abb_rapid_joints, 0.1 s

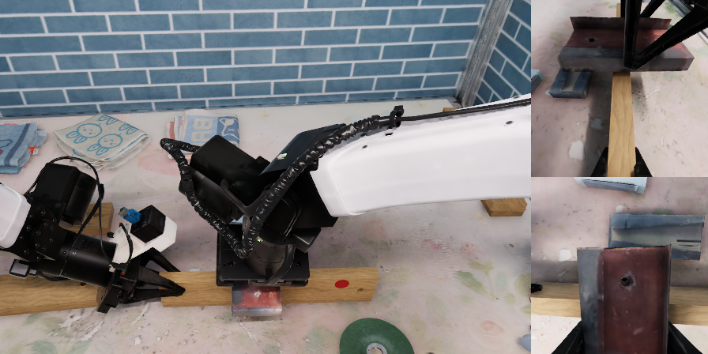R joints 58 101 68 -41 15 54, 233 -8 80, 35 10 -93, 5 -99 -9, 62. L joints -13 98 32 1 59 62, 241 101 44, 2 -88 -48, -100 -2 0, 18. Camera -124 1 561, 75 -4 -66, -3 -100 3
T_ROB_R: MoveAbsJ [58.4,100.6,68.2,-41.2,14.9,54.0], vmax, fine, tool0;
T_ROB_R: g_MoveTo 62.1;
T_ROB_L: MoveAbsJ [-13.1,98.5,32.3,1.0,58.6,61.6], vmax, fine, tool0;
T_ROB_L: g_MoveTo 18.1;

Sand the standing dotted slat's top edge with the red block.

T_ROB_R: MoveAbsJ [60.0,106.4,73.6,-46.2,17.1,56.8], vmax, fine, tool0;
T_ROB_R: g_MoveTo 22.1;
T_ROB_L: g_MoveTo 0.0;
